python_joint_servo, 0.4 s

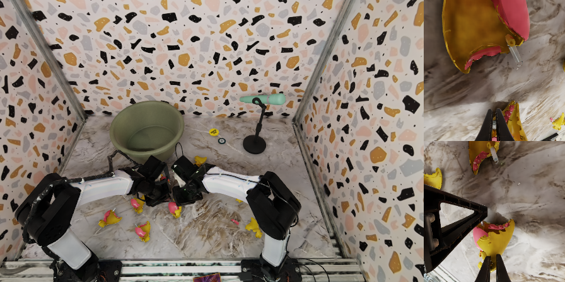R joints 49 102 68 -36 -14 31, 224 17 63, 4 41 -91, 36 -86 -37, 6. L joints -36 95 52 -26 14 -60, 254 69 32, 13 -40 -91, 34 -84 42, 3. Camera -161 -72 876, 65 -4 -76, -2 -100 3
right.servo_j([0.861, 1.778, 1.183, -0.627, -0.249, 0.544])
right.gripper.move(0.006)
left.servo_j([-0.623, 1.665, 0.905, -0.460, 0.248, -1.050])
left.gripper.move(0.003)

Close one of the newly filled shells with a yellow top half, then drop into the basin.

right.servo_j([0.870, 1.785, 1.184, -0.609, -0.248, 0.547])
right.gripper.move(0.017)
left.servo_j([-0.620, 1.669, 0.913, -0.471, 0.253, -1.042])
left.gripper.move(0.000)
